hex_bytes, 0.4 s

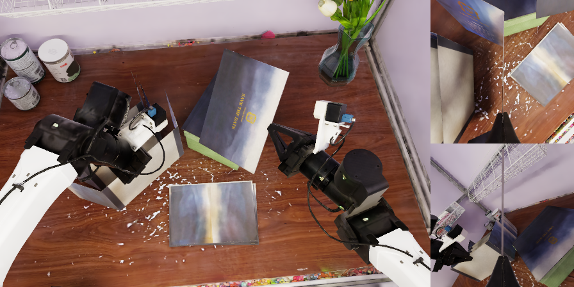R 101 606 319, -66 7 74, 59 66 46, 2. L -170 682 292, 24 94 25, 71 1 -71, 1. Camera 874, -2 90 43, 100 2 0

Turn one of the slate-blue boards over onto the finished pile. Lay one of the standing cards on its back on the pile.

6F66B570E75481F460FFF800800800800800800FFF
